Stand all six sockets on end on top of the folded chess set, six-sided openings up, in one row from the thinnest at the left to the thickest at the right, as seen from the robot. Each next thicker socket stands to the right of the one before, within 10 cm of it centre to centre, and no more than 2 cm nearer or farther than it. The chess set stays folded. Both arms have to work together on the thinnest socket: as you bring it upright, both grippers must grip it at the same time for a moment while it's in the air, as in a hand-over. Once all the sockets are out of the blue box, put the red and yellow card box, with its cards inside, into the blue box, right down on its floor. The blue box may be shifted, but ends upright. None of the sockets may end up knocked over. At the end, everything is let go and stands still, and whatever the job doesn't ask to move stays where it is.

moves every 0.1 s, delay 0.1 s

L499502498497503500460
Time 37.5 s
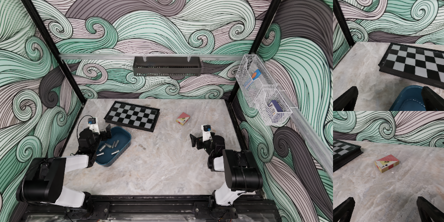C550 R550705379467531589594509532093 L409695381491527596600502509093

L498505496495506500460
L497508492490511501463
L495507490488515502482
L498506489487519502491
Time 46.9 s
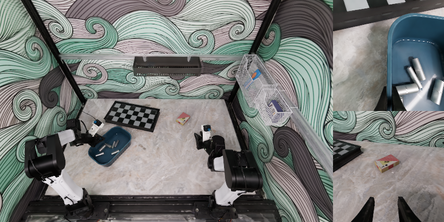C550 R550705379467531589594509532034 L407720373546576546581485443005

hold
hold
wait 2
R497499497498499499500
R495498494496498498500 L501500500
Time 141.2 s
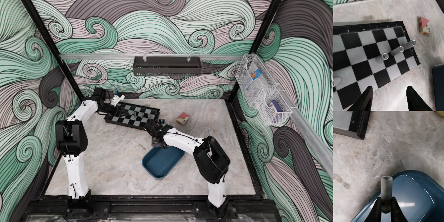C550 R495710368497589545600501505015 L442699407567568528570455444049

R475466539523476507490 L546487472485514481500
R473465540523475508490 L546487472485514481500
R471466540524475509490 L545488471485514481500
R470468540524475509490 L544487471485514481500
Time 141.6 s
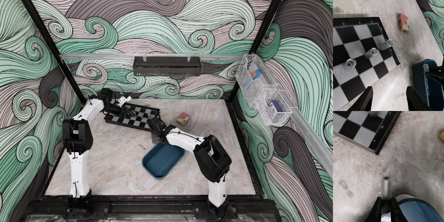C550 R491708377483583554596502528014 L454697402579560512555440442049

R470472538523475509490 L544487472485514481500
R469476538523475508490 L544487472485513482500
R475481529518481507490 L542490475487511484500
R481482519514488506490 L538492477489508487500
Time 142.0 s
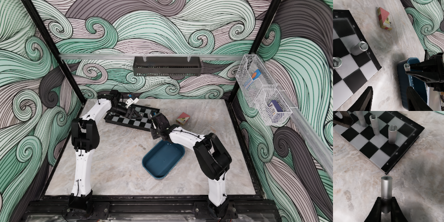C550 R485707386466573559587501549014 L466697397587550497540428443049

R485480511511493506490 L528491483492505490500
R487478510509496506490 L523493488494503492500
R489480509508498505490 L519497491494501494500
R491480508507499505490 L518498492495500495500
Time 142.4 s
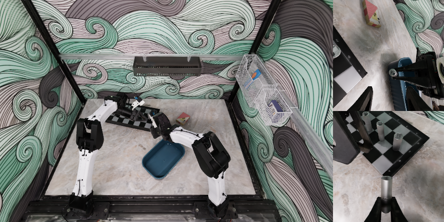C550 R484706387462571560585500553014 L473698394589546492534424445049

R492482508506500505490 L515494493496501495500
R494484506505500504490 L515489493497501495500
R495487504504500503490 L514485495498501495500
R497490503503500502490 L514487494498501495500
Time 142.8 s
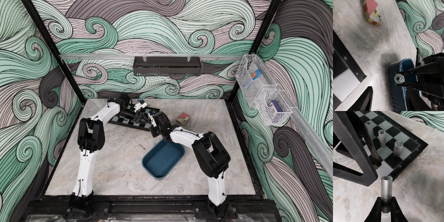C550 R483704388460567562585501553014 L476701394589545491534423446049

R498492501 L514488492498501495500
R499493500 L514489491497501495500
R499494500 L513485492498501495500
R498494500 L510483494499501497500
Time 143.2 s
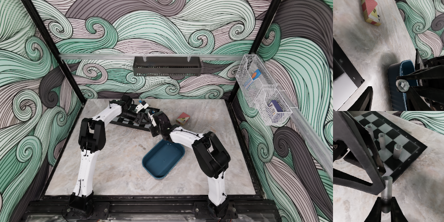C550 R482704389460567563585500553014 L479703393589544491533421448049

R498493500 L507482495500501497500
R499494500 L505482495
R500495501 L504482495
R500495501 L504482494
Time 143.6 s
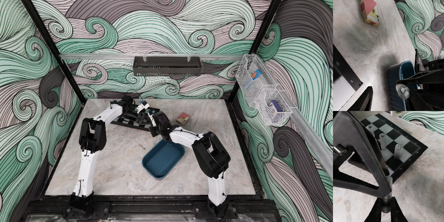C550 R482703389460567563584500554014 L480703393590543491533421448049

R500495501 L504483495
R500497501 L503484495
L503489496
R501503500 L501494497
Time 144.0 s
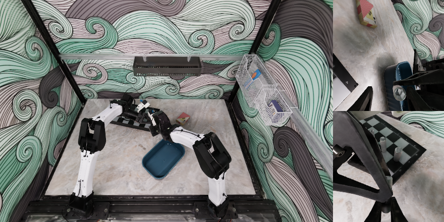C550 R482701389459565564584501554014 L481699393590542491531422446049

R501503500 L500499498
R501503500 L500501498
R501503500
R501503500 L500502500
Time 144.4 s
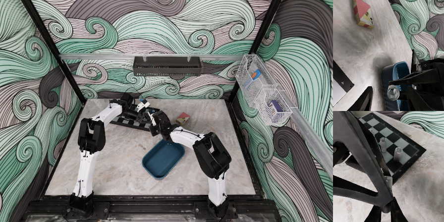C550 R482701389459565564584501554014 L481698392591541490530421447049

R500503500 L499502500
R501503500 L500502500
R500503500
R500503500
R500503500
R500503500
R501503500 L500499502500500500460
R500503500 L501496503500500500460
R500503500 L501496503500500500469
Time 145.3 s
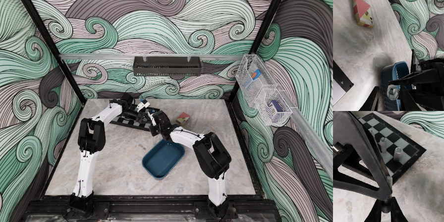C550 R482701389459565564584501554014 L481697391591540489529420448015

R500502500 L500498505501499501485
R500503499 L500499505501500501486
R501503499 L500499504501500501486
R501504499 L500499504
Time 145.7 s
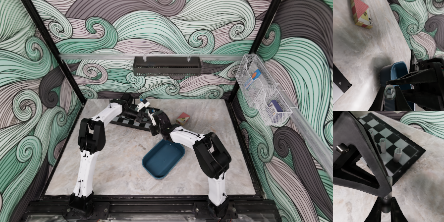C550 R482701389459565564585501553014 L481697392591541490530421447015

R501505498 L501501504
R501506497 L501502503
R501506497 L501503502
R501507496 L500503501
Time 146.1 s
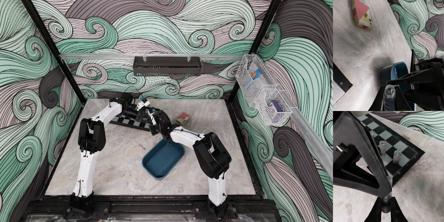C550 R482700390459564565585501553014 L481696392590542490531421447015

R501507496 L500503501
R501507496 L500503501
R501507497 L500503501
R501506497 L500502501
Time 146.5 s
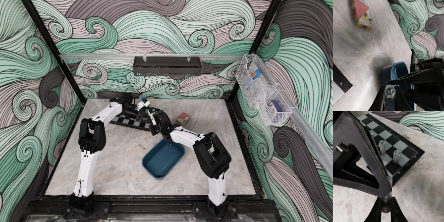C550 R482700390459564565585501553014 L481696392590541489530421447015

R500505497 L500502501
R500505497 L499501501
R500505498 L499501502
R500505498 L499501501
R500505497
R500504498
R500504498
R500504498
R500504498
R500504498
R500504498
R500504498
R500503498
R500503498
R500503498
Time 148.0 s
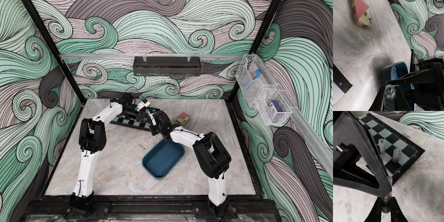C550 R482701390459565564585501553014 L481697392590541489530420448014

R500502498
R500502498
R500502498
R500502498
R500502498
R500502498
R500502498
R500502498
R500501498
R500501498
hold
R500501498499500499540
R500501498499500499540
R500498501500501501540
R501483515505504506540 L500499498
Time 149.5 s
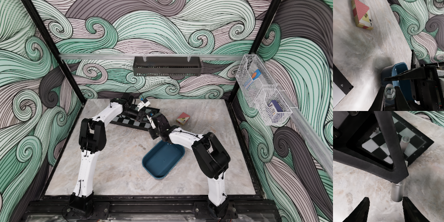C550 R481708383461572557582499558056 L482697393591541490530421446014

R506471517507507507536 L493497499499499501490
R509467513507508507518 L486496501500499502490
R518469514505514507500 L477495506503495506490
R526469516504521507500 L468493513507492510490
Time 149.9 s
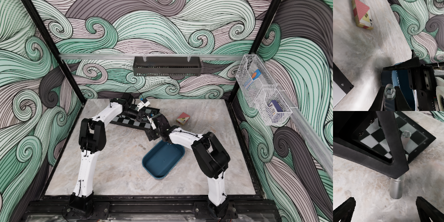C550 R483707385462572558583499556091 L480697393590542491532421447014

R532475522503526506500 L464493518511489514490
R536482526501530504500 L465491519514488516490
R535485529501531504500 L467491520516487517490
R533485532501531504500 L469494521516487518490
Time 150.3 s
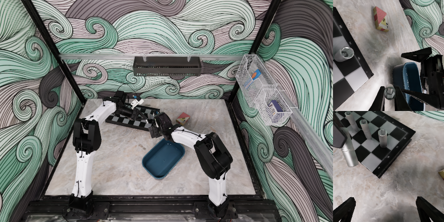C550 R492706389475573563593501536091 L470697398584554505548432445014

R532489533501532504500 L468497524515486518490
R534495531500532503500 L466498526515485519490
R536498529499532502500 L464498526515484519490
R536497529499532502500 L463496526516484519490
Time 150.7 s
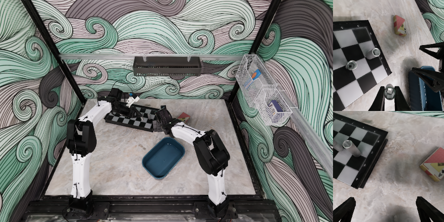C550 R500706397491575565599501511091 L461698404571566522565449444014

R536496529500532502500 L463494527517484519490
R537496528500532502500 L463492528517484518490
R537497526500532501500 L462492528518484519490
R538498525500532500500 L462491528518484519490
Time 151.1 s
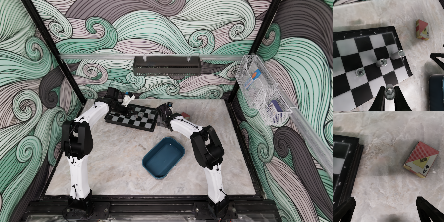C550 R509708405508578562599502485091 L452698410555574539579468448014

R538499524499532500500 L461491529518484519490
R539499522499532500500 L461489530518484519490
R538501520499530499500 L464496527517485517490
R536502516499527498500 L469501522515488514490
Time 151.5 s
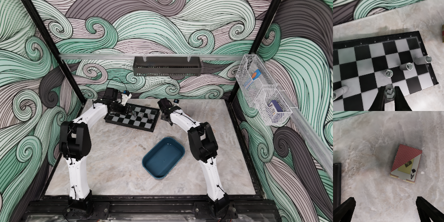C550 R517710413523581554592501460091 L444700416536576554589489457014

R532502513500523498500 L474503518513490512490
R526503509501518498500 L481501515511493508490
R521503508502513498500 L486498513510495506490
R517501508503510498500 L490499510508497504490
